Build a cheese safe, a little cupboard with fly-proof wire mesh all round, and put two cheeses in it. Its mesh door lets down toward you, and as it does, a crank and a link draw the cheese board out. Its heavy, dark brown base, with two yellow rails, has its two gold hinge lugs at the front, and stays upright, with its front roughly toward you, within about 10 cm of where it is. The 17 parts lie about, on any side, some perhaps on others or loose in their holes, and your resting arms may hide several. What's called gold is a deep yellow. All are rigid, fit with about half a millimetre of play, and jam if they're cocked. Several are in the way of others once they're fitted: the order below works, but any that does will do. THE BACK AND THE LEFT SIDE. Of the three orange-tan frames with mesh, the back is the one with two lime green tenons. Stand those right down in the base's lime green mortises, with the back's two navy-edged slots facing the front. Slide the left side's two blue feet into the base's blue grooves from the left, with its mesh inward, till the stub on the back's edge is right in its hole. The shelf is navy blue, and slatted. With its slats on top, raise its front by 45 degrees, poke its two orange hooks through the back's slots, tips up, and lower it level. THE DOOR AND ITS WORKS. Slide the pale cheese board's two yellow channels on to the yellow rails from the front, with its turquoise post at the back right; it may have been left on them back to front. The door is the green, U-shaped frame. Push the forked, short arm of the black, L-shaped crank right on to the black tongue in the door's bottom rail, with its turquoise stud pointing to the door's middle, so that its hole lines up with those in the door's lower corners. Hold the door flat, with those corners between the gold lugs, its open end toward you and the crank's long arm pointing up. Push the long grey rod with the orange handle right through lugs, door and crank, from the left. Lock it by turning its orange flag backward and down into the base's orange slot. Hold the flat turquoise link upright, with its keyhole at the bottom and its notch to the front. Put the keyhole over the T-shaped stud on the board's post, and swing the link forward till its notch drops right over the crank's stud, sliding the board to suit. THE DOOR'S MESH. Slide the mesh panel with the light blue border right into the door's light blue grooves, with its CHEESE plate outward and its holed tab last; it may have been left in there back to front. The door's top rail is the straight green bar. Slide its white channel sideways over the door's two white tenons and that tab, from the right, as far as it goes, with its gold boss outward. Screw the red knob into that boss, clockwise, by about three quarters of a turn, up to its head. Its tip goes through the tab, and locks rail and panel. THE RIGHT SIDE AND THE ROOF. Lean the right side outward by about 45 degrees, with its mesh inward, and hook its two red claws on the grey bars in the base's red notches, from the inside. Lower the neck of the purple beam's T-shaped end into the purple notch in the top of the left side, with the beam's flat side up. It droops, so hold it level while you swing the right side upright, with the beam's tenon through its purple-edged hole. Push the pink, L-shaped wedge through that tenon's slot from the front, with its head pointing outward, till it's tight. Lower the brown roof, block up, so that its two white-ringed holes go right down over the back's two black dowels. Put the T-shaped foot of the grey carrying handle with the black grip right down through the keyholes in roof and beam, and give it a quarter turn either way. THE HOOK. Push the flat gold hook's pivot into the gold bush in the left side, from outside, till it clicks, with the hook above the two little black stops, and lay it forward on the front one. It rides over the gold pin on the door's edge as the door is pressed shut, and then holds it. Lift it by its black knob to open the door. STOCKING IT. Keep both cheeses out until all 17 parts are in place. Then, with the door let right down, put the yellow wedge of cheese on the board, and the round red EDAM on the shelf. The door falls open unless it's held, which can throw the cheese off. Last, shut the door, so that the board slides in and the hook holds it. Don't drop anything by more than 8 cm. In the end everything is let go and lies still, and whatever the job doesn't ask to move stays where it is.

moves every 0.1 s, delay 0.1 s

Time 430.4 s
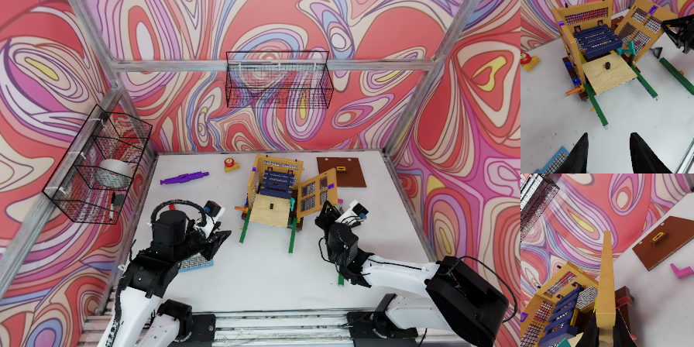C551 R556677364504512599570571488012 L473663332557553563576496435036

R505493507502506502490 L498489503504499501500
R505493507502506502490 L498494502
R506493507502506502490 L499497501
R506493507502506502490
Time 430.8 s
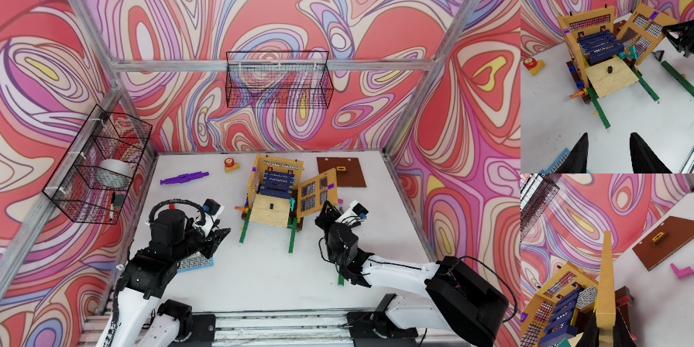C551 R556677364504512599570571488012 L473661333556551565577498436036

R505493507502506502490
R505493507502506502490
R505493507502506502490
R505499508502506503490
R504503508503507503490
R504506508503507503490
